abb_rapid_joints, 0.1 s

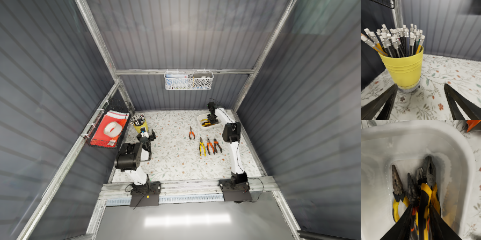R joints 8 146 135 -68 12 82, 537 -264 50, 21 -17 -96, -95 -27 -16, 29. L joints 1 99 19 70 -11 -3, 401 344 117, 96 21 -16, 22 -97 4, 89. Camera -119 76 884, 64 -2 -77, -4 -100 0
T_ROB_R: MoveAbsJ [7.5,145.9,135.1,-67.6,12.0,82.3], vmax, fine, tool0;
T_ROB_R: g_MoveTo 29.3;
T_ROB_L: MoveAbsJ [1.1,98.7,19.4,70.3,-11.4,-3.4], vmax, fine, tool0;
T_ROB_L: g_MoveTo 88.8;

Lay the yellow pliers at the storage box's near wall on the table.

T_ROB_R: MoveAbsJ [7.6,145.5,134.8,-67.3,12.1,82.1], vmax, fine, tool0;
T_ROB_R: g_MoveTo 26.1;
